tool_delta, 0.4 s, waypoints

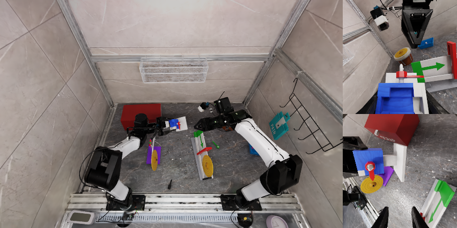R 146 649 446, -66 71 25, 72 50 48, 34. L 3 659 468, 97 7 24, 17 51 -84, 56. Camera 901, 0 77 64, 100 0 0

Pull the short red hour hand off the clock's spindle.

R535454516530506501501 L500500500500500500460
